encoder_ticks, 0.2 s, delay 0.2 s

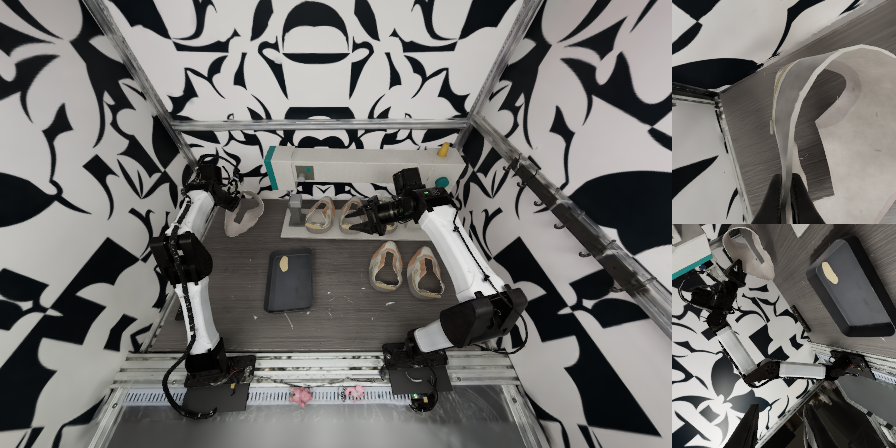R joints 9 87 94 -65 -56 68, 311 -117 331, 17 86 -48, -58 -30 -76, 29. L joints 7 134 130 -48 -2 36, 595 360 151, 57 8 -82, -39 -85 -35, 5. Camera -71 -41 802, 62 -5 -78, -7 -100 1
2151,3036,3115,1311,1410,2820,29,2125,3578,3531,1501,2028,2455,5

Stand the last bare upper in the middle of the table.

2151,3036,3115,1311,1410,2820,30,2136,3347,3157,1788,2139,2489,0
